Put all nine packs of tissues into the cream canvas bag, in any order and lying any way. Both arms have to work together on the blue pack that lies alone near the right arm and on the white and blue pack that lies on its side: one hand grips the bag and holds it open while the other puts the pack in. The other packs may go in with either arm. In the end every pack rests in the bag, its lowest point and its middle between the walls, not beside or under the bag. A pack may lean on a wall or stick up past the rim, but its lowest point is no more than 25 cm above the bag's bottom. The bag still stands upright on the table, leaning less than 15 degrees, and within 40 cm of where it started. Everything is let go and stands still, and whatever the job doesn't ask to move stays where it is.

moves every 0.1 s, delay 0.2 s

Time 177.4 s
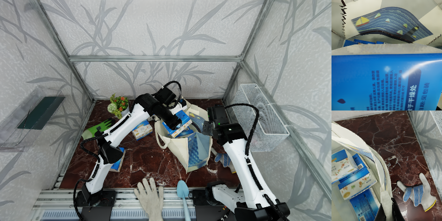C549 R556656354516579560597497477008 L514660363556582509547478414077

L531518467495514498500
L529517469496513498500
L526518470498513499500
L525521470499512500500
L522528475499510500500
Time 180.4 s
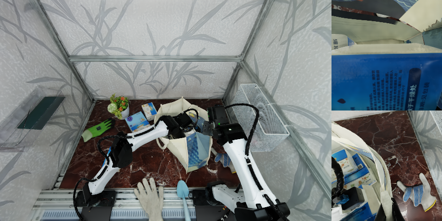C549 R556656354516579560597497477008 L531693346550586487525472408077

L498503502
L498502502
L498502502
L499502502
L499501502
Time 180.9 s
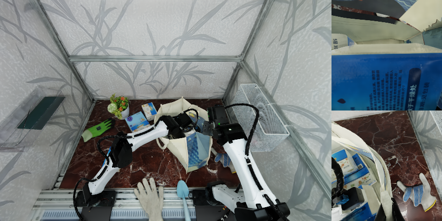C549 R556656354516579560597497477008 L530694346549586487526472408077

hold
hold
L500500501500500500518
L500500501500500500518
L500500501500500500512
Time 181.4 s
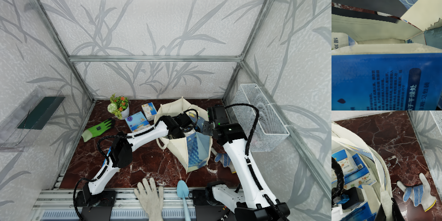C549 R556656354516579560597497477008 L530694346549586488526472407080

L501499497
L501495497
L499492497
L496481498
L493470498
L491461501499500500500
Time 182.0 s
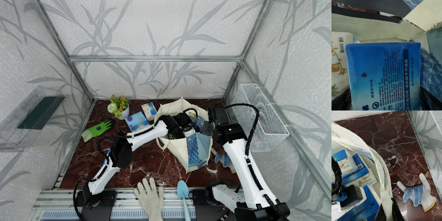C549 R556656354516579560597497477008 L530693347549586489527473408094

L488460502499499500500
L485467506498497500500
L482479509497494502500
L481482512497492502500
L483479516499490500500
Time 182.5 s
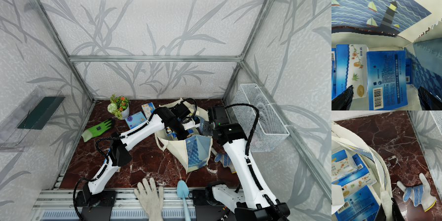C549 R556656354516579560597497477008 L528677351554584494528475407094

L482478519502489500500
L481476521504488500500
L476465522509486499500
L472457522512485499500
L459450514515482502500
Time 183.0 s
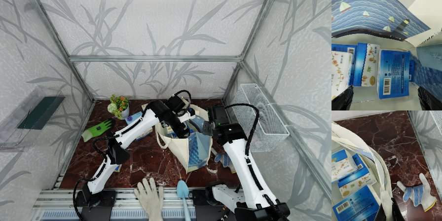C549 R556656354516579560597497477008 L523667358556583502538477411094

L449449509516480504500
L436462497512476507500
L429472490508473508500
L425491484501469507500
L425504481497467506500
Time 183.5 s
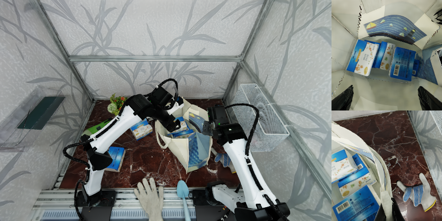C549 R556656354516579560597497477008 L504646358553580528556491418094

L425520479493466506500
L427525479492466505500
L427531479493468504500
L425533478494470504500
L426535476497474504500
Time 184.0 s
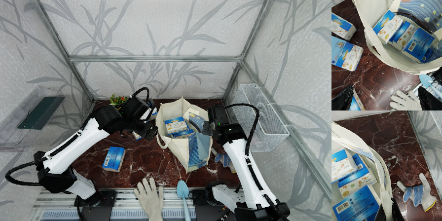C549 R556656354516579560597497477008 L474645345536584540582492444094

L428535477499476504500
L430538478501479504500
L431540480503481505500
L434546483505482505500
L437549485507484506500
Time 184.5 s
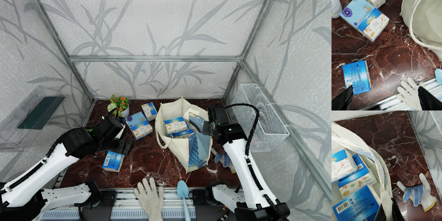C549 R556656354516579560597497477008 L444658331523586546595491470094

L447556494507486507500
L456560501507488508500
L474556511505493508500
L487549516503496507500
L497531518503499505500
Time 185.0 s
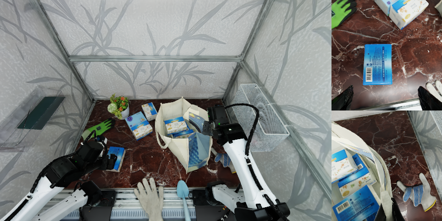C549 R556656354516579560597497477008 L420682324509582556599496491094

L500519517504500503500
L500509513503501502500
L499505509502500503500
L499504506
L499505503499501503500
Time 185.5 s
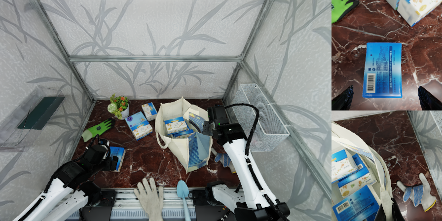C549 R556656354516579560597497477008 L419690327507581559600498491094

L498506502499500503500
L498507501498500504500
L497507501498500503500
L497505501499500503500
L498502501
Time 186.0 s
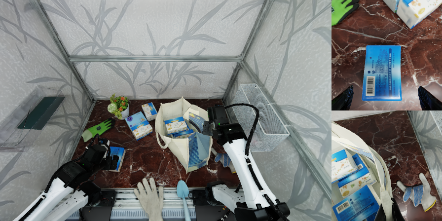C549 R556656354516579560597497477008 L419690328507581559600499491094

hold
hold
hold
hold
L499505501
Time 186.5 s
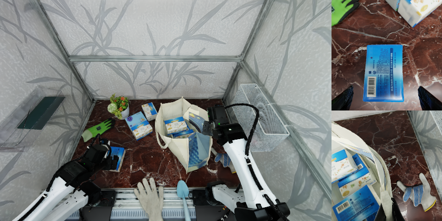C549 R556656354516579560597497477008 L419691329506581559600500491094

L499509503
L499518506
L500524509
L502526511
L505523512501502497500
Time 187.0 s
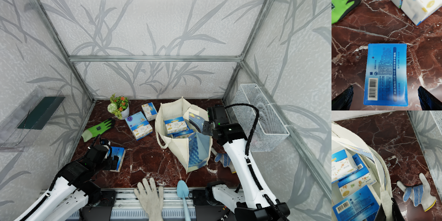C549 R556656354516579560597497477008 L418695329503581558600502492094

L507518513502503497500
L508515513503503496500
L508514512503503496500
L508512511503502496500
L507508509503502497500
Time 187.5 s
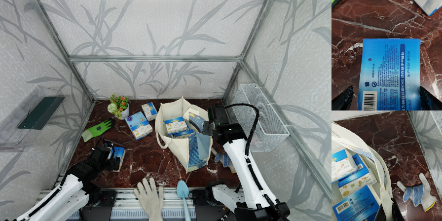C549 R556656354516579560597497477008 L417706332502582557600503492094

L507506508503502497500
L506504508503501497500
L505506507502501497500
L505506506501501497500
L505504505501501497500
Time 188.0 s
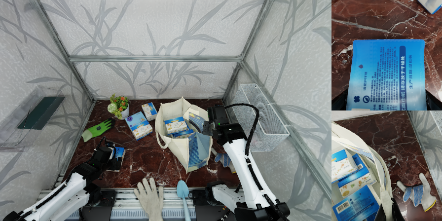C549 R556656354516579560597497477008 L418711335503582558600503491094

L505503505501501497500
L505504505502501497500
L504504503501501497500
L504502502501501497500
L505499502501501497500
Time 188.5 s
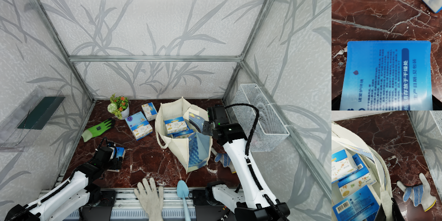C549 R556656354516579560597497477008 L418714336503582558600503492094

L505498502501501497500
L504499501
L504500500
L503500500
hold
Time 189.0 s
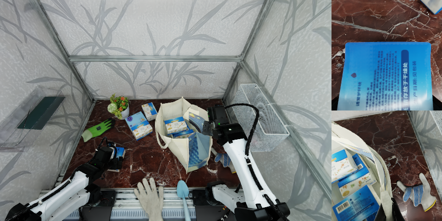C549 R556656354516579560597497477008 L418714336504581559600501491094

hold
hold
hold
hold
L500500500500500500494
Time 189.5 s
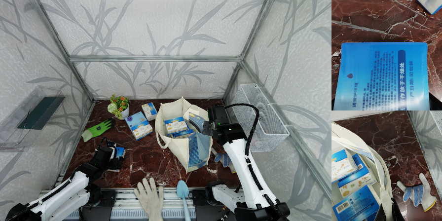C549 R556656354516579560597497477008 L419714336506581558600500491094

L500499500500500500494
L500499500500500500489
L500499500500500500489
L500499499500500500489
L500499499500500501489
L499496498499500501489
